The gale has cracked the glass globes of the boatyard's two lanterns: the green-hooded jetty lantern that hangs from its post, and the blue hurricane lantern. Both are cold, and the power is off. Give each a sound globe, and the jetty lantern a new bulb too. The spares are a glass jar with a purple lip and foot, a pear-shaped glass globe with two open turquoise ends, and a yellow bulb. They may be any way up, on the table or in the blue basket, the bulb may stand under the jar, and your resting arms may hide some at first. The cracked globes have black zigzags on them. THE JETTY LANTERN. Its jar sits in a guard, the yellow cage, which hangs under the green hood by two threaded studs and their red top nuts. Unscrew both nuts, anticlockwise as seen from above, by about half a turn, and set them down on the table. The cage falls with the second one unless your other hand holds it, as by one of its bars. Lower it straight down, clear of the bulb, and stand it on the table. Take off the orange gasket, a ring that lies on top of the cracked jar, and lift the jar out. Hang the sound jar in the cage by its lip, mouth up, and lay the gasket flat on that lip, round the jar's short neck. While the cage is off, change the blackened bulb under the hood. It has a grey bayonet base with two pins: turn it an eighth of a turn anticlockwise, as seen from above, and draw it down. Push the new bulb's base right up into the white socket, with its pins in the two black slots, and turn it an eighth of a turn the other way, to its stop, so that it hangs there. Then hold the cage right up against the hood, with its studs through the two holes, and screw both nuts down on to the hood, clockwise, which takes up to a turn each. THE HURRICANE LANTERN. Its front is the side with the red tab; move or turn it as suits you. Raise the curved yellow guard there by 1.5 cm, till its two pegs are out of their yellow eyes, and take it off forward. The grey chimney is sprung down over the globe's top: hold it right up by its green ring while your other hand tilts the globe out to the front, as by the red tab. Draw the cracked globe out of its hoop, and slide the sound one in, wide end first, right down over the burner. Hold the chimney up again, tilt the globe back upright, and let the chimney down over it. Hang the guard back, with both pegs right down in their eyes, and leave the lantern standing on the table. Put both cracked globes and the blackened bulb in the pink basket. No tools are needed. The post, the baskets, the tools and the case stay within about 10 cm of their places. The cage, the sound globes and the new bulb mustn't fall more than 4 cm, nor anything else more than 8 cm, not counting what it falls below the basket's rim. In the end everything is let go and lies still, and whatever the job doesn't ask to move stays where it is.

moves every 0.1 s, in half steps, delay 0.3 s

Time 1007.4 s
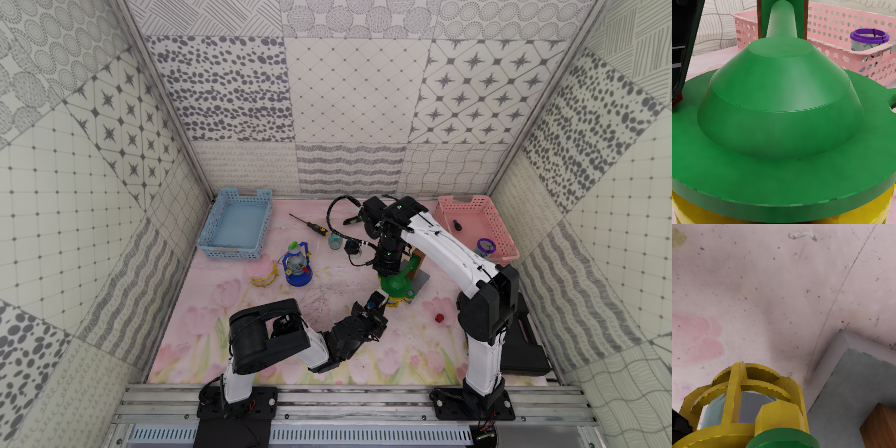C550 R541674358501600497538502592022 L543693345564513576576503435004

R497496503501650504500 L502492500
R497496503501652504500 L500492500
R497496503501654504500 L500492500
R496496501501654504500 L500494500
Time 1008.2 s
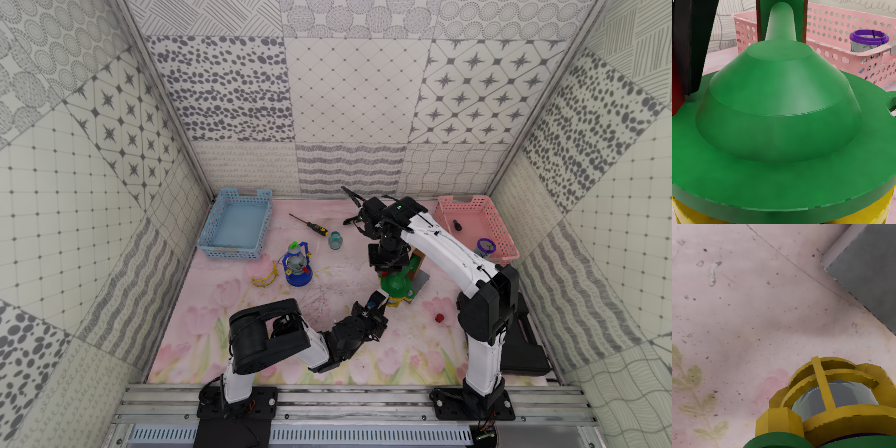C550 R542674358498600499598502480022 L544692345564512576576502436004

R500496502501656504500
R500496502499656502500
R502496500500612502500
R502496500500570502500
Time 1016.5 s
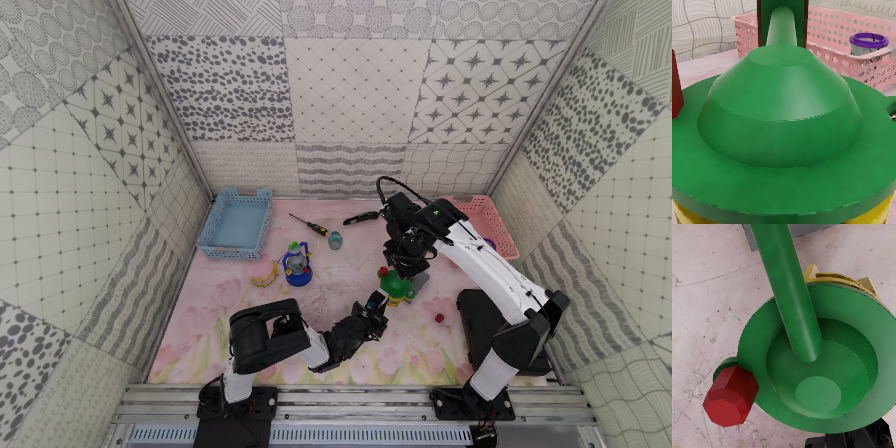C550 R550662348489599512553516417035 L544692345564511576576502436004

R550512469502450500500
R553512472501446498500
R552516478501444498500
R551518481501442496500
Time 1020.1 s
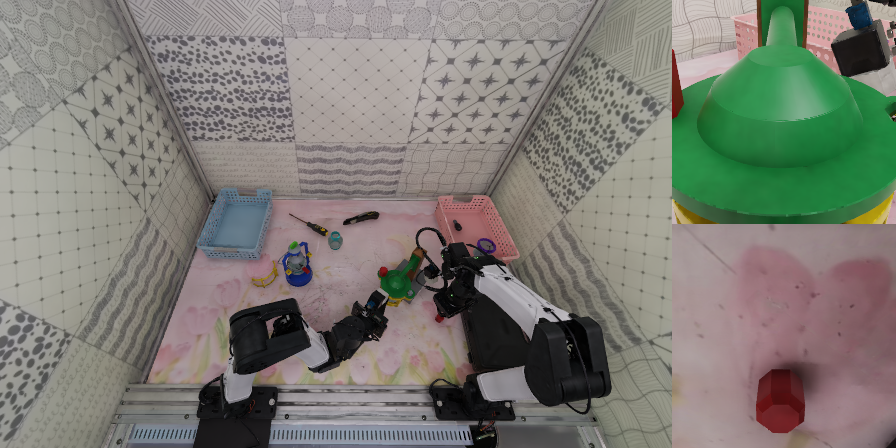C550 R589701341499600497590502543035 L544692345564511576576502435004

hold
hold
hold
R493520504502500501500
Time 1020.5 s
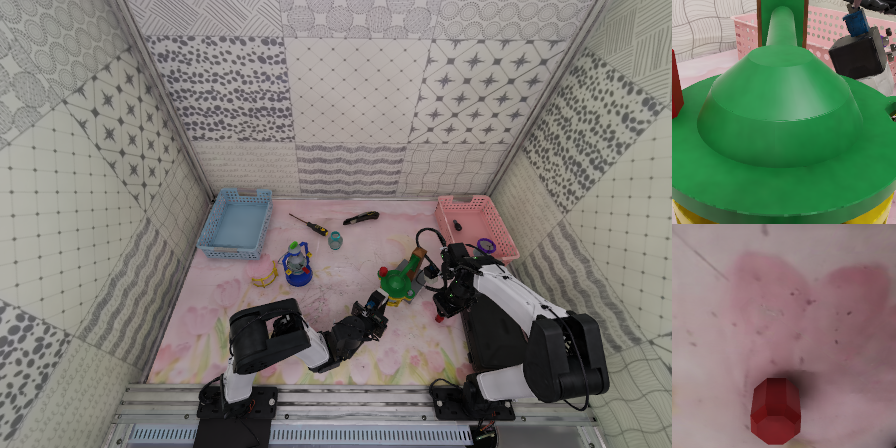C550 R589702341499600498590502543035 L544692345564511576576502435004

R490542509506502500500
R491556506
R491554506
R491542506504502501500
R493532504502502500500
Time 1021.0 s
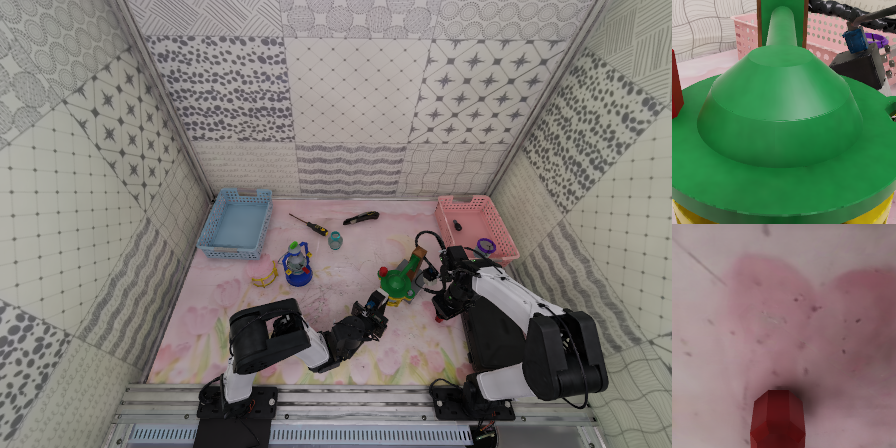C550 R589708340499600497591502542035 L544692345564511576576502435004

R493518506
R493508506
R493500506
R495498503
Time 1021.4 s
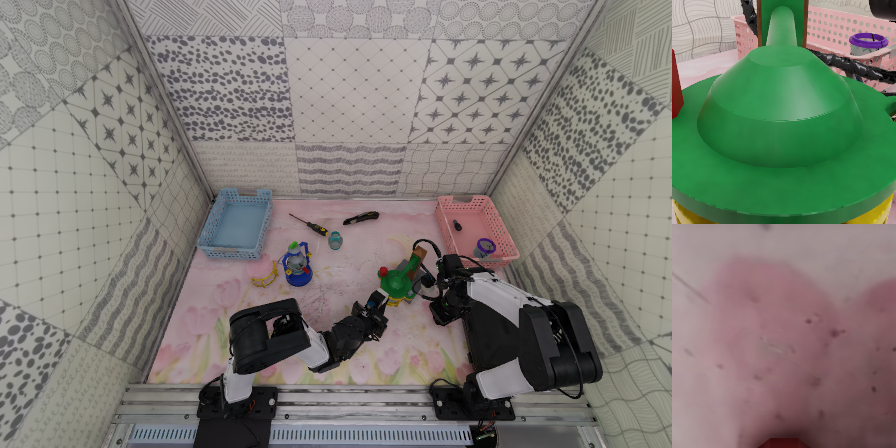C550 R589714339499600496591502542035 L544692345564511576576501435004

R494500501502500500495
R494500500502500500495
R496500499500500500492
R498498500500500500492
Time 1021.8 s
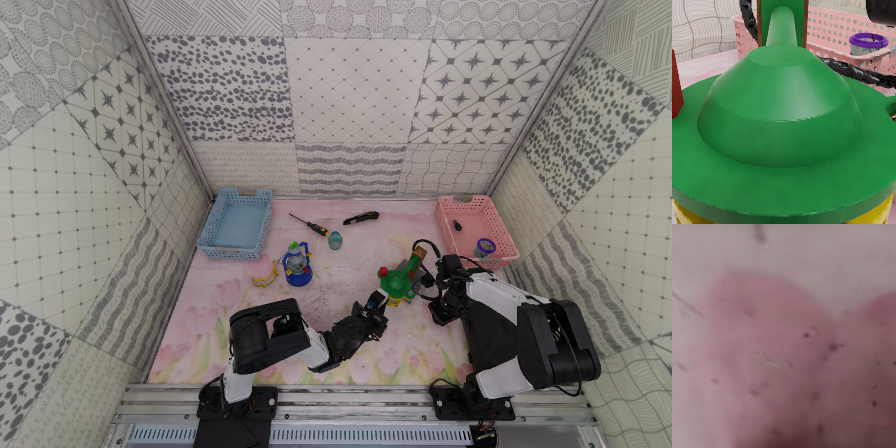C550 R589714340499600497591502542034 L544692345564511576576501435004

R500498502500500500492
R500498502500500500492
R500498502500500500492
R500498502500500500492
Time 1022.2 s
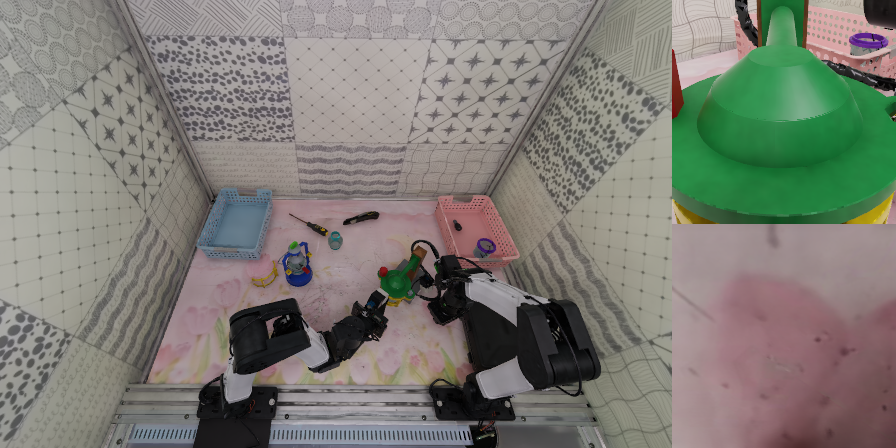C550 R588714340499600497591502542023 L544692345564511576576501435004

R500498502500500500495
R500498502500500500506
hold
hold
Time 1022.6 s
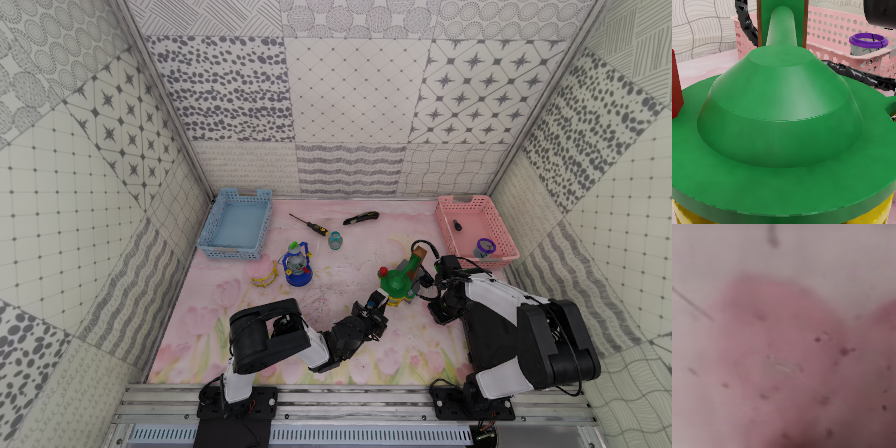C550 R588714340499600497591502542022 L544692345564511576576501435004

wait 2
R499460496502496500500
R498420492504490501500
R496382476511476501500
R494360460515464500500
R494360436510454499500
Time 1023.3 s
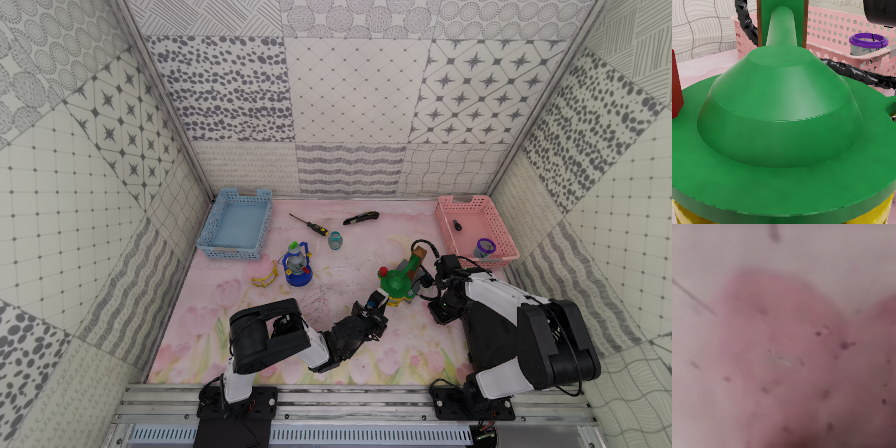C550 R588711340499600497591502542022 L544692345564511576576501435004

R496368420503450497500
R489380426499446494500
R482388437496444493500
R459406467498442492500
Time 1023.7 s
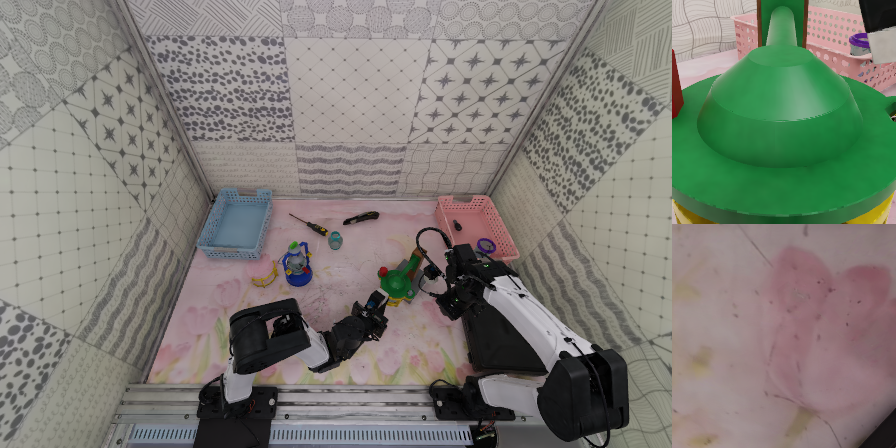C550 R586687336497599510582497557022 L544692345564511576576501435004

R443422494499444494500
R432452515494450493500
R431476528492458492500
R434488531492464492500
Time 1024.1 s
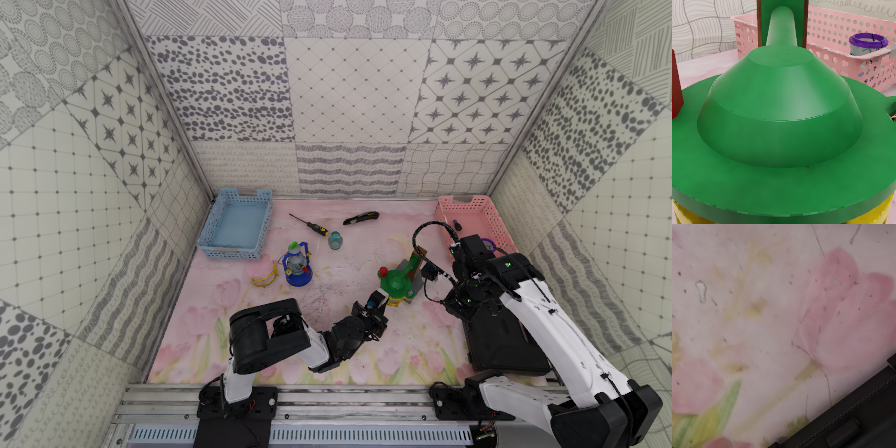C550 R579669332495599511561495579022 L544692345564511576576501435004

R438492532494470493500
R446492532497474495500
R455496528497478497500
R465496523497480497500
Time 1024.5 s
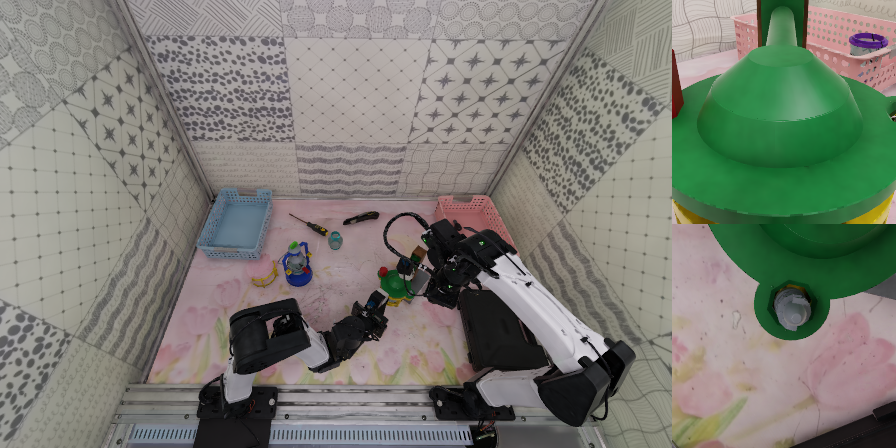C550 R566666337496600504544498590022 L544692345564511576576501435004

R471496518500484498500
R475496515500486498500
R482498509500488498500
R491504504497492497500
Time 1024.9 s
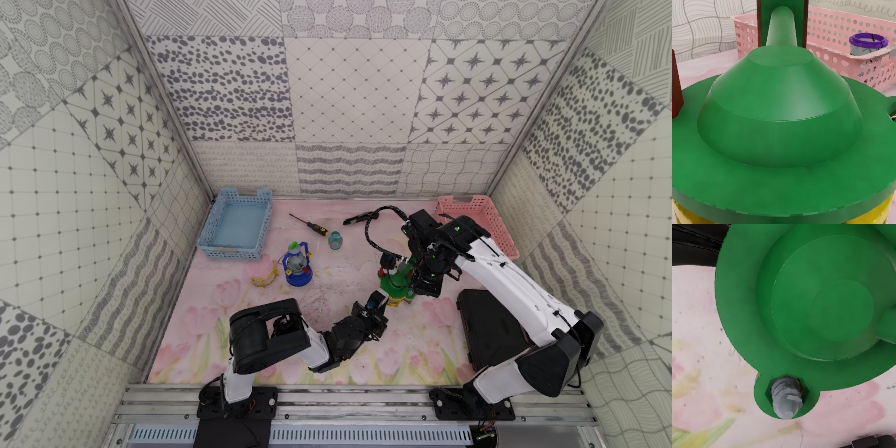C550 R559666342497600502536499593022 L544692345564511576576501435004

R496512499495494495500
R499516496495494495500
R499518496493494496500
R499518496493494496500
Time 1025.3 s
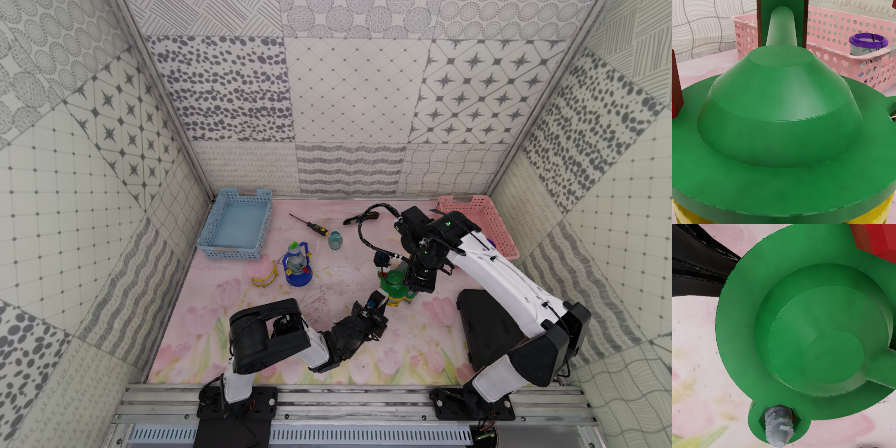C550 R557666343498600501533500595022 L544692345564511576576501435004

R499516496495496495500
R499512496495496497500
R500508494
R500508494
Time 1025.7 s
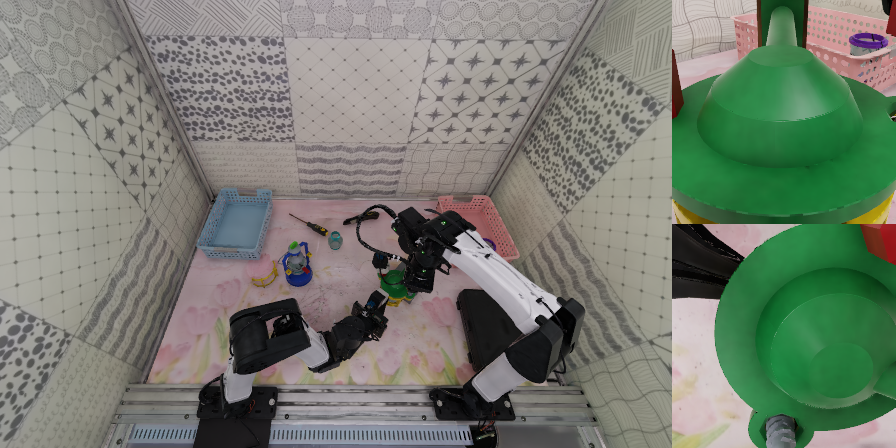C550 R557668344500600498532502595022 L544692345564511576576501435004

R500508494
R500508494
R500508494
R501508496
R501504498
hold
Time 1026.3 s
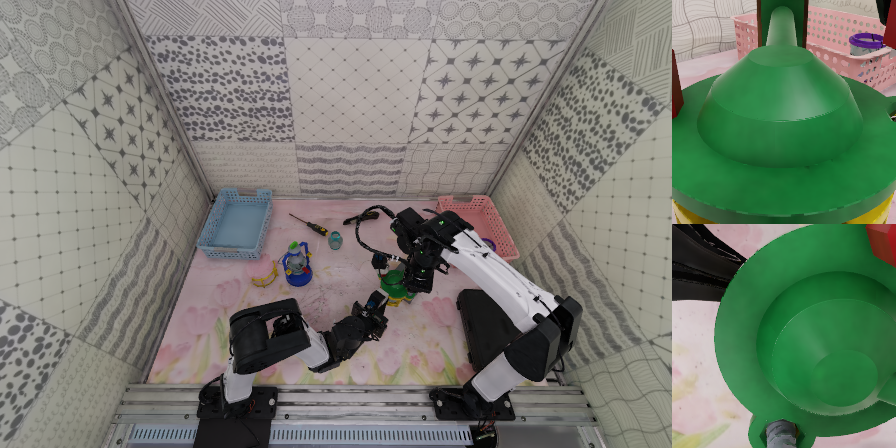C550 R556669343500600498531502595022 L544692345564511576576501435004

hold
hold
R503508503502500500500
R504514507502502501500
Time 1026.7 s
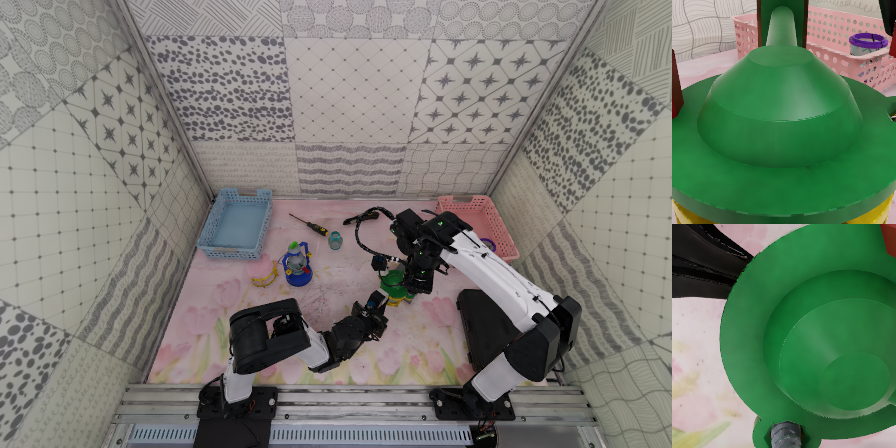C550 R557669343501600497530503595022 L544692345564511576576501435004

R502512510
R501508512507502504500
R499508513507502504500
R499506511507502504500
R499508504503502505500
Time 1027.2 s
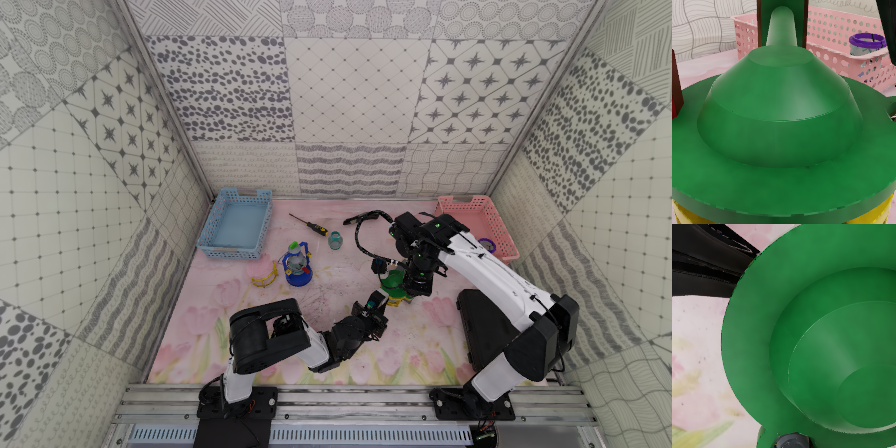C550 R557672343502600496530504595022 L544692345564511576576501435004

R500512502501502504500
R502516500
R502514500
R502514500
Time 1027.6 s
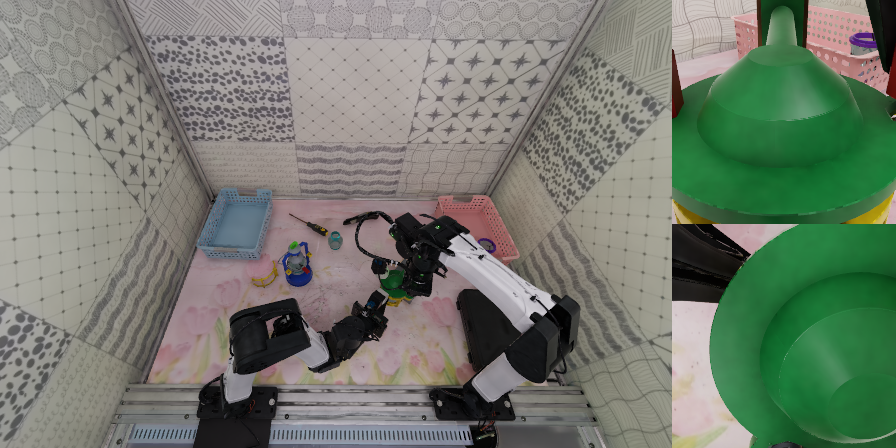C550 R557672343501600498529502596022 L544692345564511576576502435004

R502512500
R502512500
R502512500
R502512500 L500496500
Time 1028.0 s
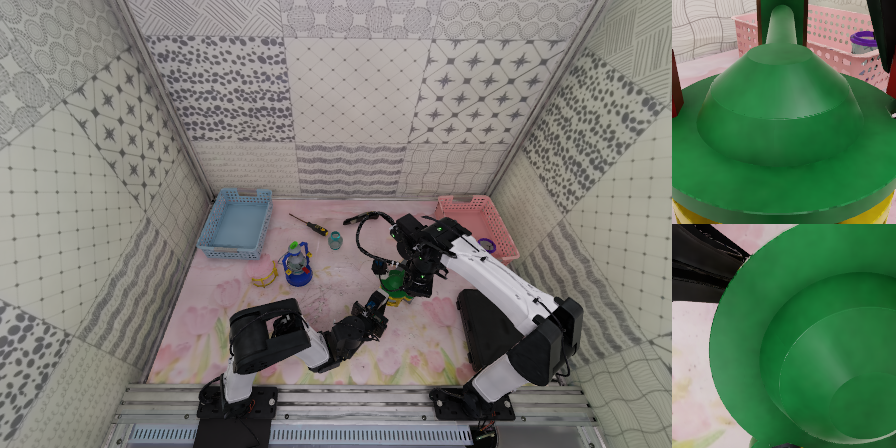C550 R557673343501600499529501596022 L544692345564511576576503436004

R502512500496548501500 L500496500
R502512500496594501500
R502512500496632501500
R502512500497654503500
R501514498497618503500
R498512500497578503500
R500506502499588502500
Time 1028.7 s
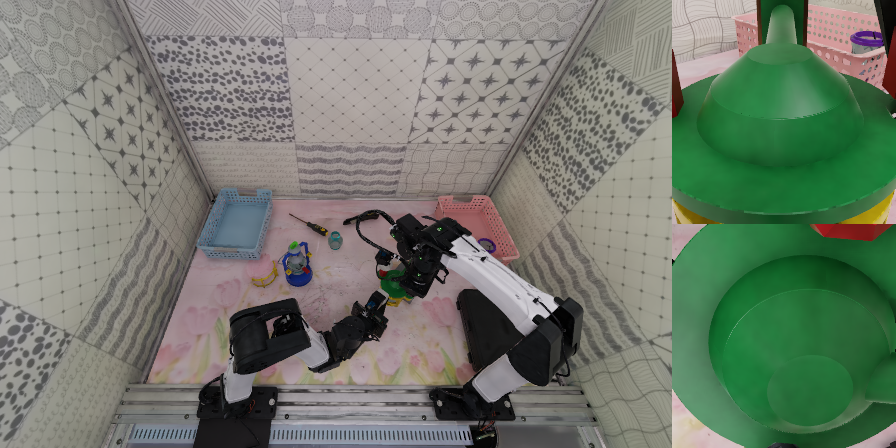C550 R558673343500600499570501572022 L544692345564511576576502436004

R500506502499614502500
R500506502499642502500
R500506502499654502500
R503506503499662502500
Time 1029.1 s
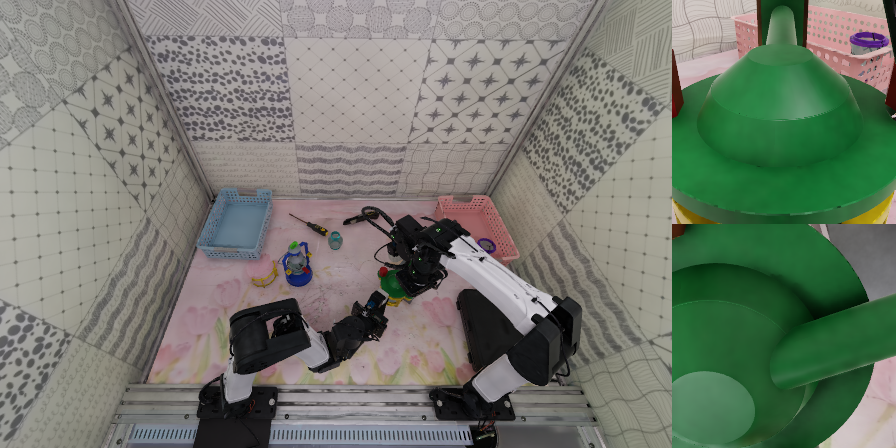C550 R559674343499600499594501534022 L544692345564511576576502436004

R503504503499666502500
R503504503499668502500
R504504501499668502500
R504502501498668500500
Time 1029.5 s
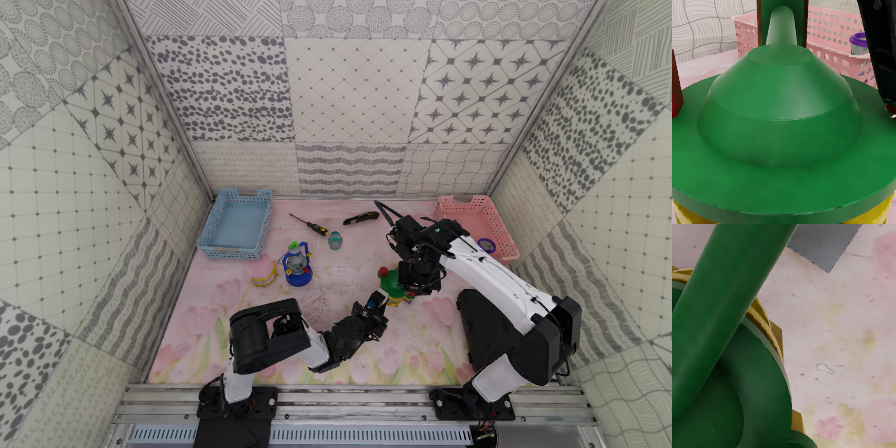C550 R559674342498600500593502464022 L544692345564511576576502435004

R504502501498670500500
R506502500498624500500
R506502500498580500500
R506500500498544500500
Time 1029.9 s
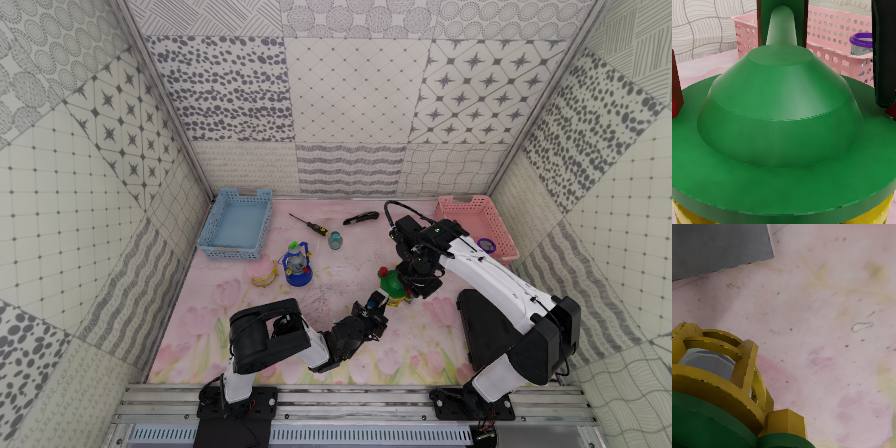C550 R559674341498600502541503409022 L544692345564511576576502435004

R506500499498524499500
R506500499498516499500
R506500499498510499500
R506500499500508498500
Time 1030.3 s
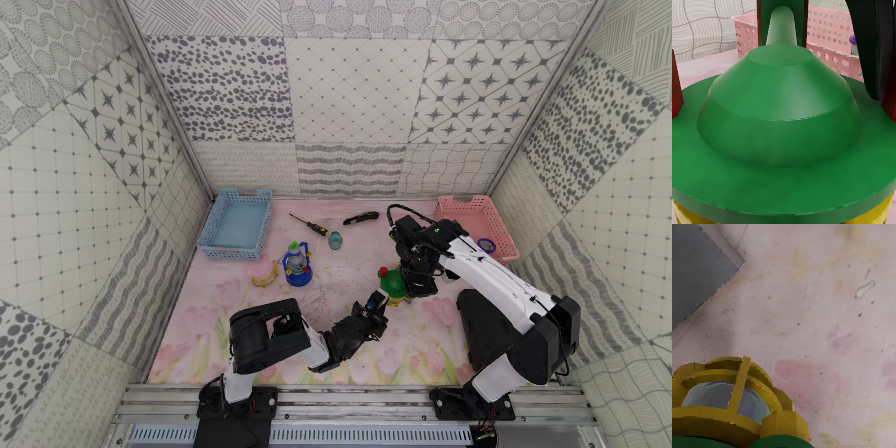C550 R559674341499600503512503401022 L544692345564511576576502435004

R506500499
R506500499
R506500499
R505500497
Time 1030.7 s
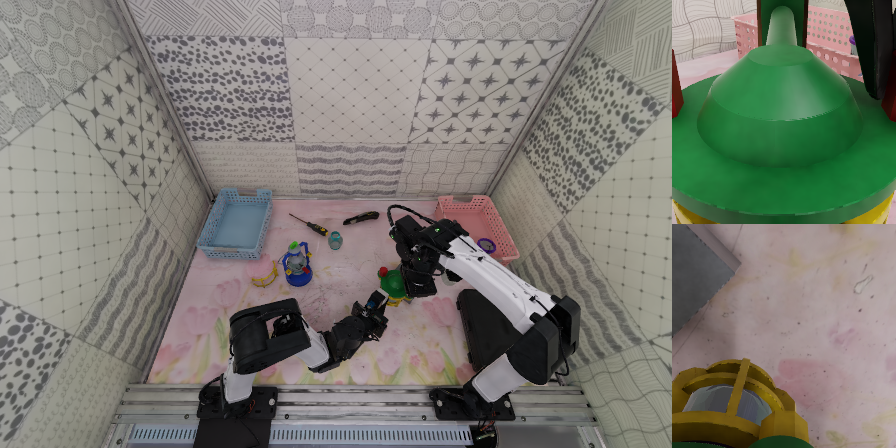C550 R559675341499600503507503400022 L544692345564511576576502435004

R503500497
R503500497
R503500497500498498514 L498498500500500500518
R503500497500498500512 L500498500500500500518
R502500500500498500507 L500502500498500500515
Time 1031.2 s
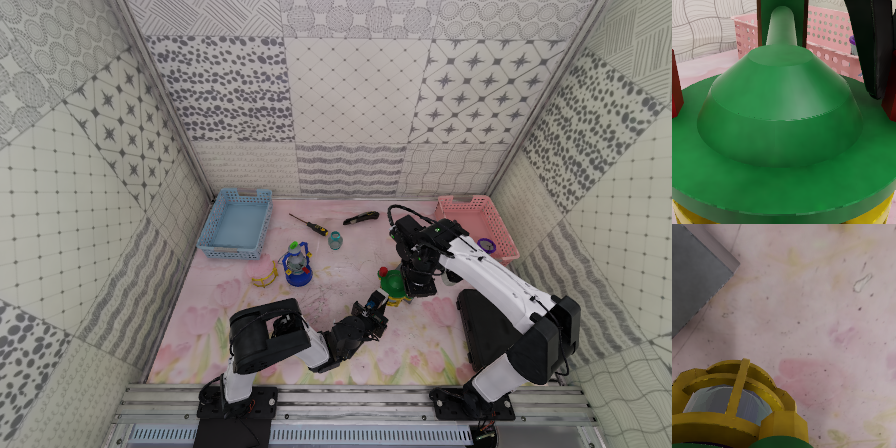C550 R559675341499600503507503400022 L544692345564511576576502435004

R499498504 L505506497
R498496507 L507504494499506502500
R498496507 L507506494499506502500
R495492505 L507504494499506502500
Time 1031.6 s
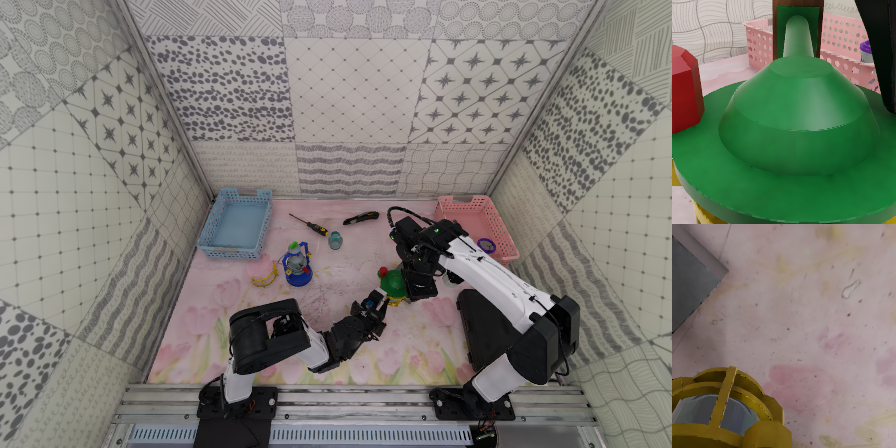C550 R560675340500600501507501400034 L543691346562510578578501438021

R491486506 L507506496499506502500
R491486506502460501500 L491500482498504500500
R491486506502430501500 L478498471500502500500
R493490504502416501500 L466496465500498498500
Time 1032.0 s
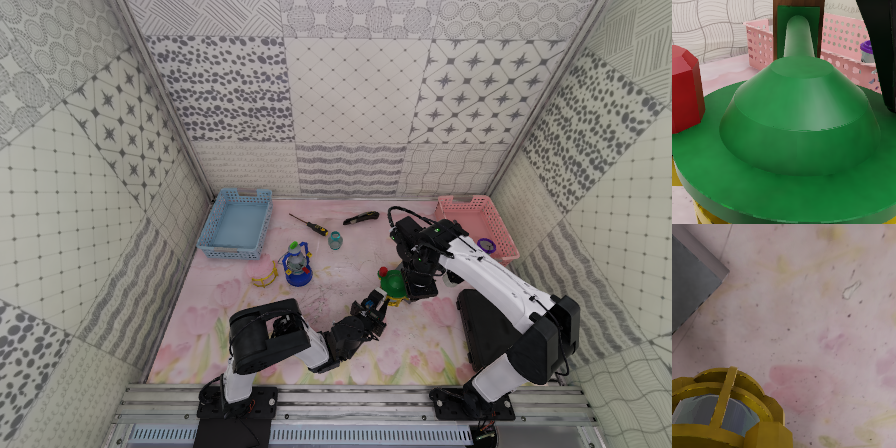C550 R560675340500600501507501400034 L543691346562510578578501438021

R495494503502416501500 L467502469500496500500
R493494504502424501500 L463550476492494518500
R493494504502434501500 L465600482487494536500
R493494504502444501500 L470616487486494543500
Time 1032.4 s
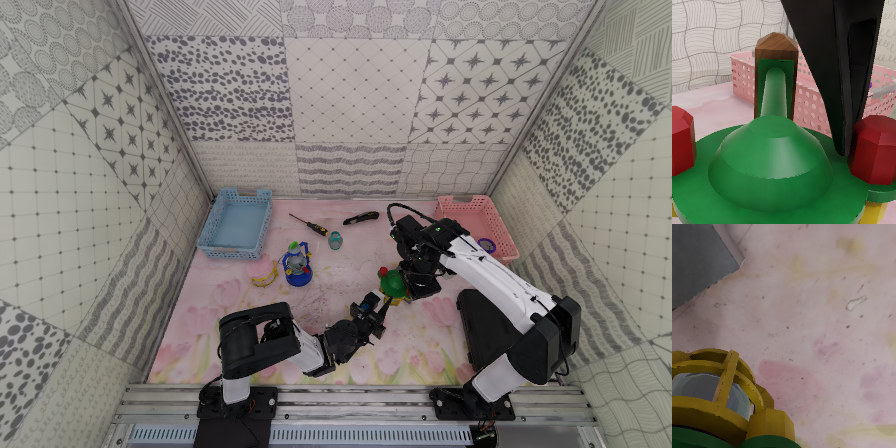C550 R560674341499600501539501408034 L542677340566495575575492434021

R493494506502452501500 L472614488486494543500
R493494506502456501500 L472612488486494543500
R493494504502460501500 L472610488486494543500
R493494504502426501500 L476608494486494541500
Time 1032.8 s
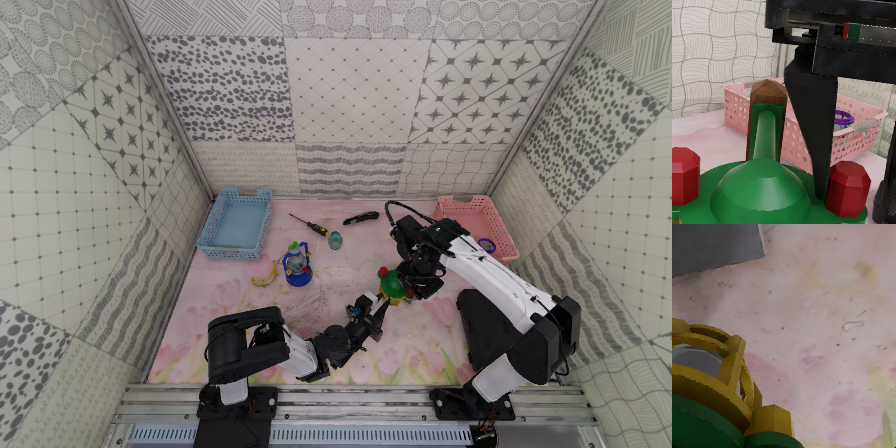C550 R560674341498600500563501423034 L540676337566494575574491433021

R493494506502392501500 L479610499486494543500
R493494506502364501500 L482612501486492543500
R491494506502348501500 L482614501488492542500
R491498506502386501500 L482616503487492545500
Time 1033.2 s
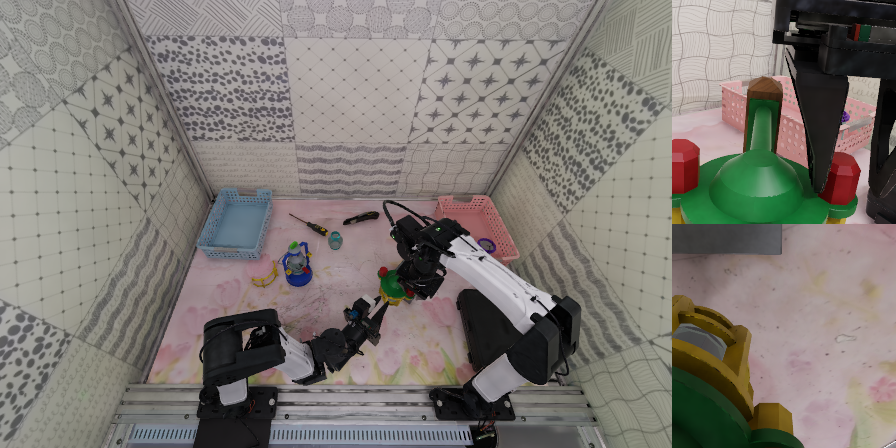C550 R560674341498600499583501445034 L539676336567494574574490433021

R490500509502428501500 L482616503487494545500
R490500509503462503500 L486610503488494542500
R492500508503480503500 L492596502489496538500
R490500509503490503495 L496576501491498531500
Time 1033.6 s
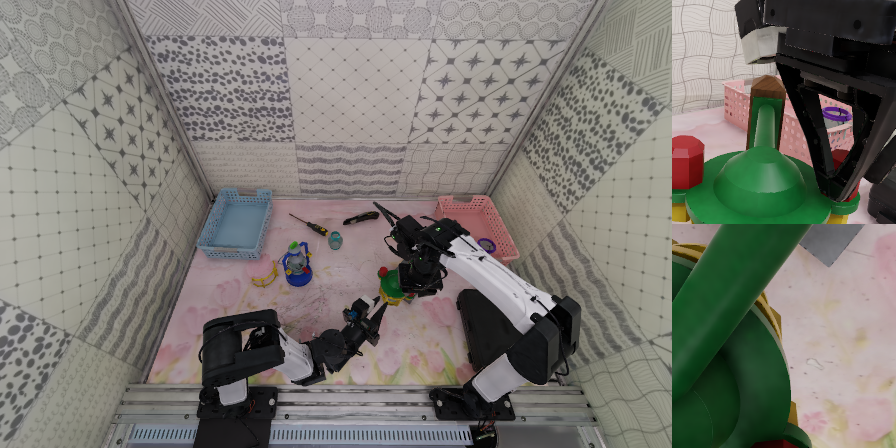C550 R560674342499600497600501499034 L537678335566496575575491434021

R490500509503494503495 L498550499493500522500
R490500509503496503492 L498532499496500516500
R490500509503498503492 L500524498497500511500
R492500508502500501492 L500514500498500507500
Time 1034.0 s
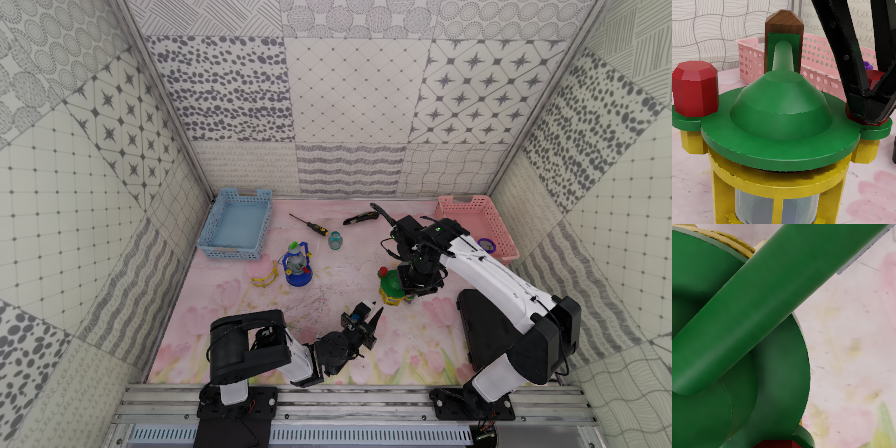C550 R560674342499600497600502507029 L536687336564506576577498436021

R494500508502500501492 L500506500
R496500507502500501492
R496500507504502501495
R496500507502500501506 L502494500
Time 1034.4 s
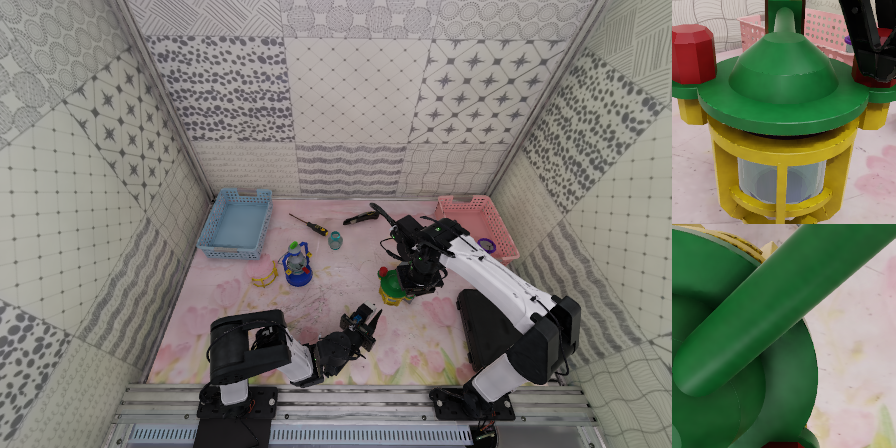C550 R559674342498600497600502508022 L535690336564511576577501436021

R496500507 L502494500
R498500507 L502494500
R497500505502536500500 L502494500
R497500505502572501500 L502494500
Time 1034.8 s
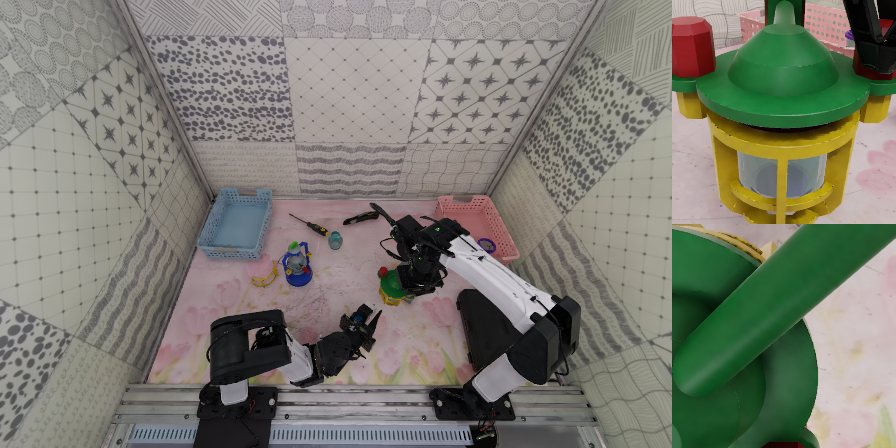C550 R559674342498600497600502508022 L535690336564511576577501436021

R497500505502602501500 L502494500
R499500504502618500500 L502494500
R501500504502626500500 L502494500
R503500503501632498500 L500494500
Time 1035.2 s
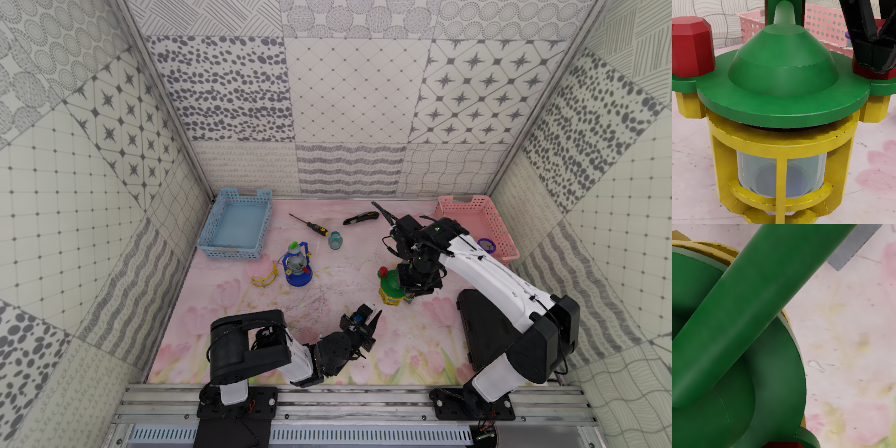C550 R559674342497600497599502485022 L535690336564511576577501436021

R505500503501632498500 L500494500
R507500502501634496500 L500496500
R507500502501598496500 L500496500
R509500502501568496500 L500496500
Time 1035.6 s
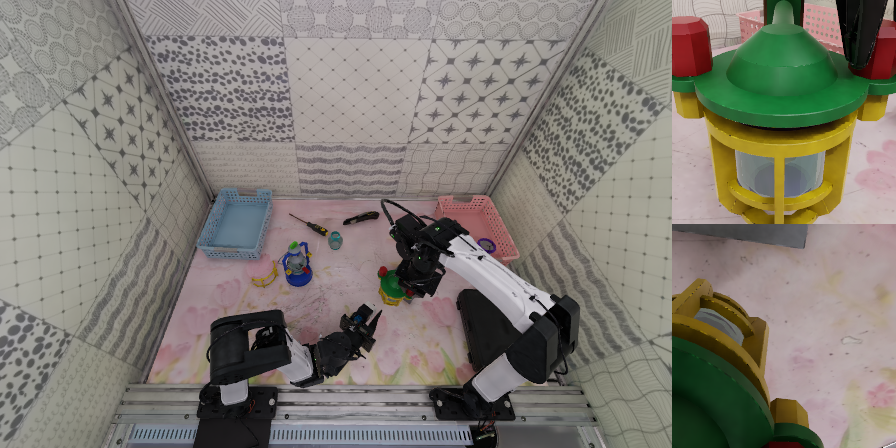C550 R558674342496600499573503432022 L535690335564511576577501436021

R508500500501544496500 L500496500
R508500500501532496500 L500496500
R508500498501526496500 L500496500
R510500499501522496500 L500496500
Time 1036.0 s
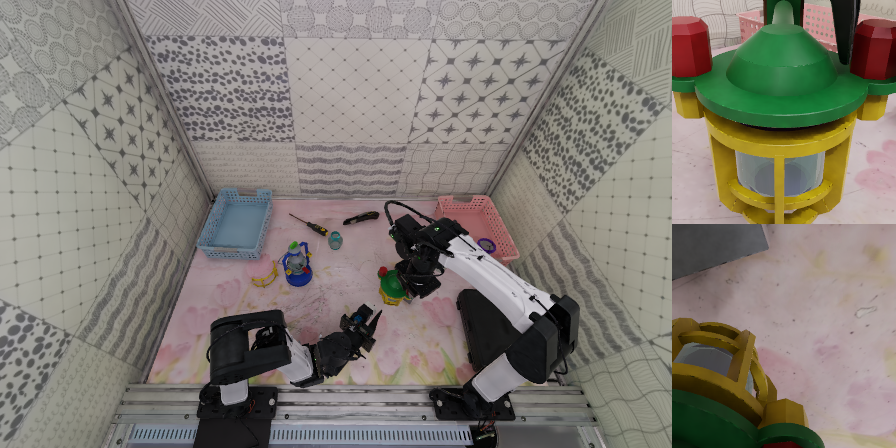C550 R558674341496600501548503413023 L535690335564511576577501436021

R510500499501518496500
R508500498499514496500
R507500496500510498500
R507500496
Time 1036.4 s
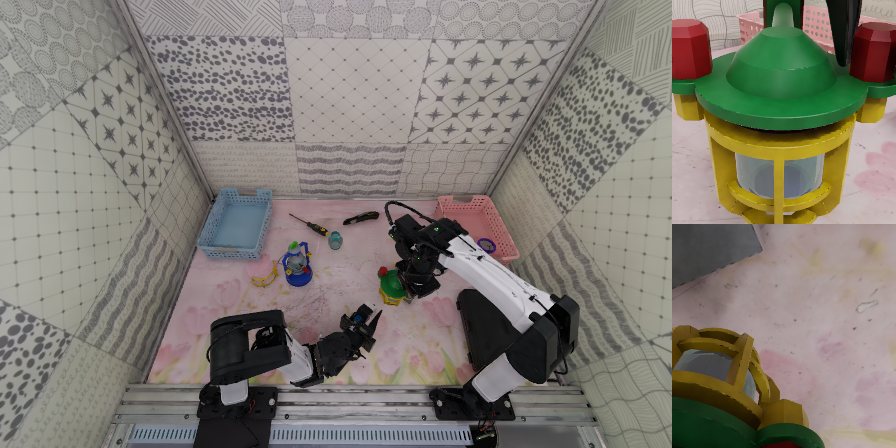C550 R558674341497600501543503410023 L536690335564511576577501436021

R507500496
R507500496
R505500497
R505500497500496498514 L472500513494504510500
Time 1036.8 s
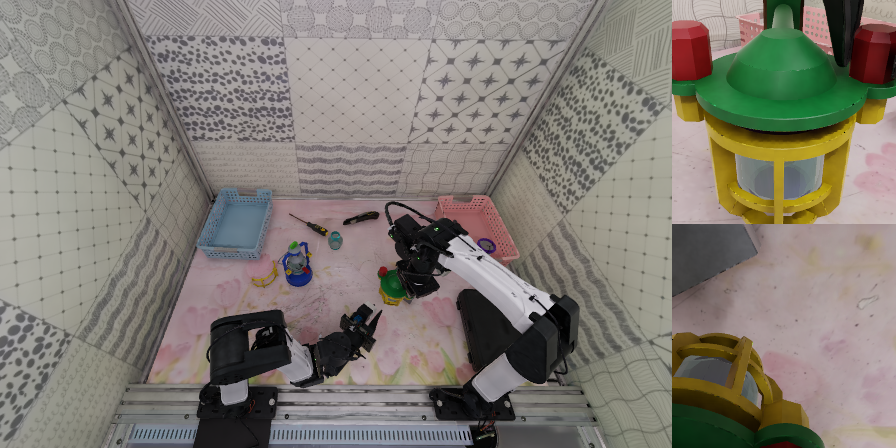C550 R558674341497600502537503407023 L536690335564511576577501436021

R505500497500496498514 L446500524488508518500
R505500495500494498509 L446502522488510518500
R500500500500492502500 L442510523485510520500
R498500499499492502500 L442526517482512527500
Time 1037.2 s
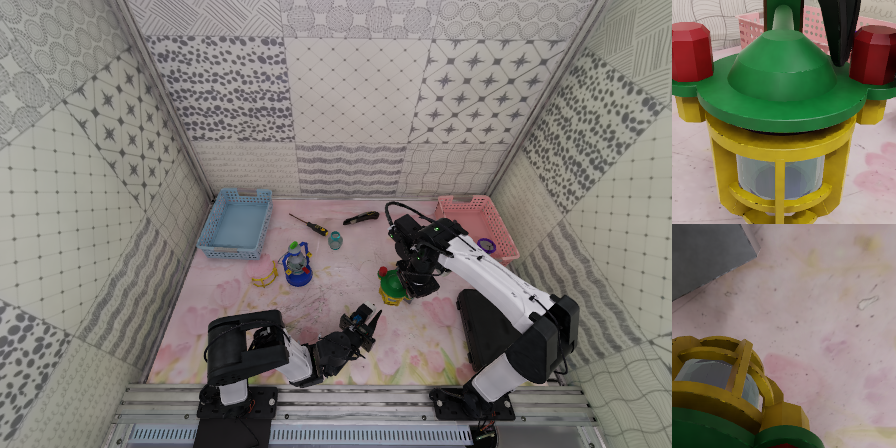C550 R559674341499600501536502407036 L532688337564512576576501435021

R496498499499494502500 L453534510484512527500
R495498497499494502500 L448524513483510523500
R495498497 L446528514480512526500
R495468503507496504500 L434522517480512526500
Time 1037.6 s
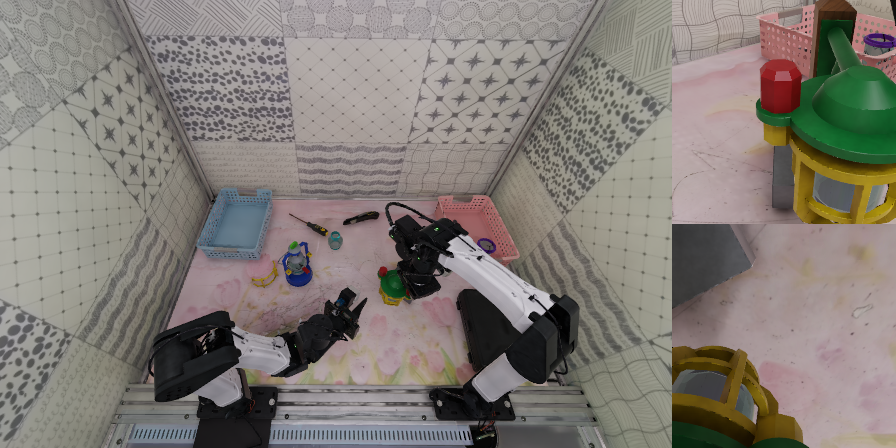C550 R559674341499600502537502407036 L522681343564515576577500436021

R494438510518496506500 L432516517479510524500
R493426512520496507500 L454526506481514523500
R491434506525486502500 L456522507481514523500
R489454499526476496500 L450506515482512519500
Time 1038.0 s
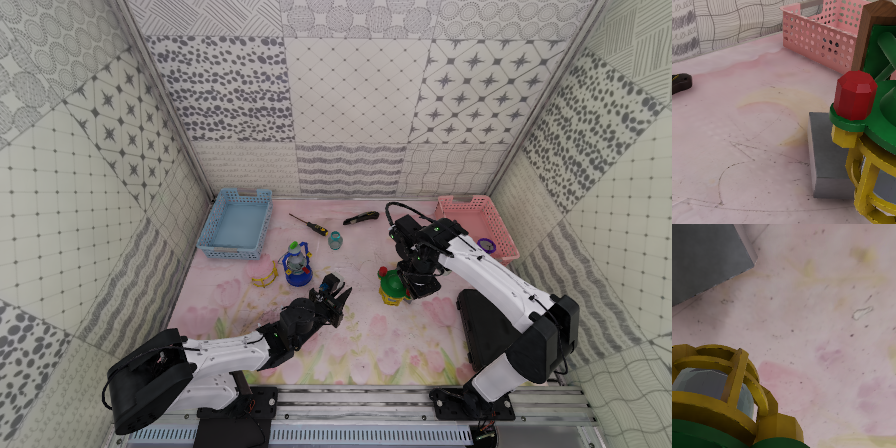C550 R559673342498600504539504408036 L511678347563522575577499436021

R488472495521476493500 L456494513487510514500
R485478500523476492495 L454486516489510513500
R485482506527476493495 L451490517487512516500
R485486506527476493494 L449488519487510516500
